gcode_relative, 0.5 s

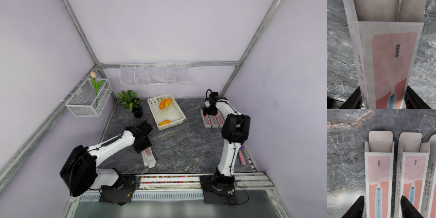R 491 -357 69, 26 -7 -96, 1 -100 7, 56. L 194 159 65, 2 -7 -100, 51 -85 7, 55. Camera -47 22 791, 64 1 -77, 1 -100 0

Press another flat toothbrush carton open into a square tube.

T1 G91 G1 X0.7 Y-1.0 Z0.5 A0.0 B-0.2 C0.0 S55.1
T2 G91 G1 X0.2 Y-0.4 Z-0.5 A0.0 B-0.1 C0.2 S54.4
